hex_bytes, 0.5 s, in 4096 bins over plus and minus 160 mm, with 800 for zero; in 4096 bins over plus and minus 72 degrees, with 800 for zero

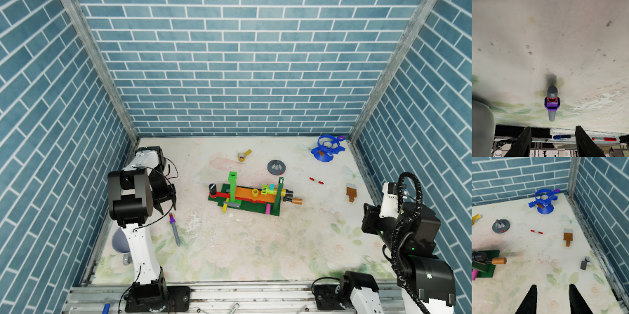R 400 612 317, 15 53 84, 98 0 -18, 32. L -259 841 423, 18 89 -41, 92 0 40, 45. Camera 903, 1 77 64, 100 -1 0

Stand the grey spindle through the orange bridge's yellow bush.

800800800800800800AAA80181A85080280B802855
